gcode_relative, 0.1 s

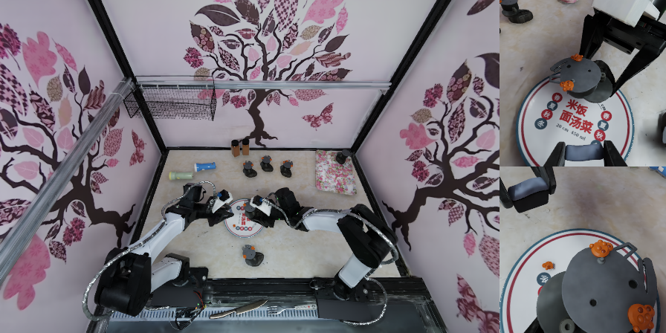R 255 34 86, 18 82 -55, 98 -20 2, 55. L 233 142 134, 31 -79 -53, -92 -40 6, 29. Camera -145 37 903, 63 4 -78, 7 -100 1

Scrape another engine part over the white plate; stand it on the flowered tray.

T1 G91 G1 X0.5 Y-0.1 Z-0.2 A0.1 B0.1 C-0.2 S14.2
T2 G91 G1 X0.0 Y0.0 Z0.0 A0.0 B0.0 C0.0 S0.0
